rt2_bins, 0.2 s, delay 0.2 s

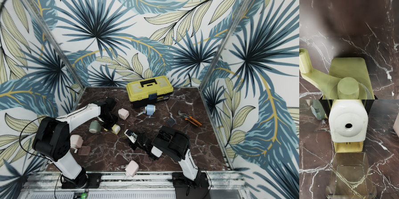R 244 76 18, 48 79 -38, 85 -52 0, 40. L 302 176 59, -5 -11 -99, 87 -49 1, 45. Camera -42 -63 801, 62 -2 -78, -1 -100 1

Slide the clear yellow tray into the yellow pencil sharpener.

0 130 132 128 128 128 128 255 128 128 128 128 128 128 255
